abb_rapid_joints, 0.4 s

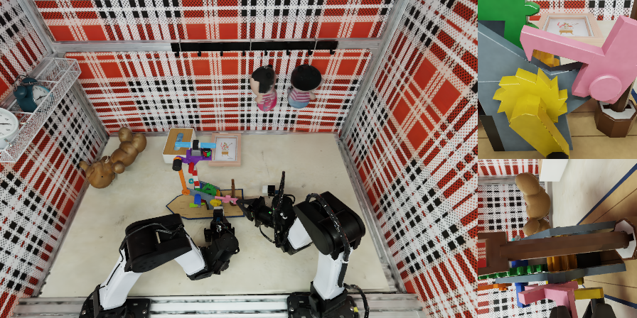R joints 25 105 21 71 -31 83, 319 -68 94, 56 81 -20, -11 -17 -98, 0. L joints -66 126 42 59 -66 -22, 299 4 43, 98 3 -18, 3 -100 -1, 13. Camera -133 -64 879, 64 0 -77, -1 -100 -1
T_ROB_R: MoveAbsJ [24.6,105.5,20.6,71.3,-30.6,82.6], vmax, fine, tool0;
T_ROB_R: g_MoveTo 0.0;
T_ROB_L: MoveAbsJ [-66.1,126.3,42.4,59.1,-66.2,-21.9], vmax, fine, tool0;
T_ROB_L: g_MoveTo 12.8;

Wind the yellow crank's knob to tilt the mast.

T_ROB_R: MoveAbsJ [24.6,105.5,20.6,71.1,-30.6,82.6], vmax, fine, tool0;
T_ROB_L: MoveAbsJ [-66.8,126.1,44.8,56.3,-67.6,-23.0], vmax, fine, tool0;
T_ROB_L: g_MoveTo 10.6;
